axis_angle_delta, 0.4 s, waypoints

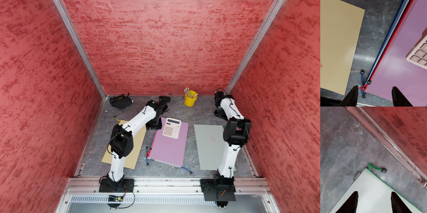R 418 -436 112, -3 -50 -87, -73 -58 36, 45. L 317 94 132, 1 10 -100, 13 -99 -10, 46. Camera -110 50 921, 62 -1 -78, 0 -100 1

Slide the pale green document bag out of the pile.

right position: 0.0 0.0 -0.3; rotation: 0.50 0.85 0.17 0.6; gripper: 4.6
left position: 0.0 0.0 -0.1; rotation: 0.59 0.81 0.00 0.1; gripper: 4.6
